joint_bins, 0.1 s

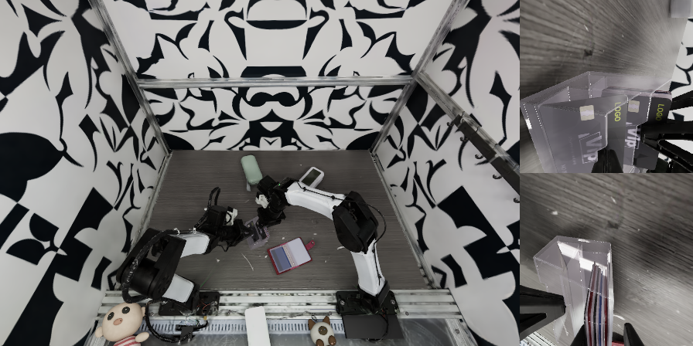R joints 45 122 94 -54 -19 24, 270 45 61, -15 33 -93, 35 -86 -36, 24. L joints -19 85 22 17 38 -56, 246 101 47, 27 -77 -58, 20 -55 81, 0. Camera -122 64 896, 62 0 -78, 0 -100 0

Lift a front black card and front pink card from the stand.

128 128 128 128 128 128 64 128 128 128 128 128 128 0
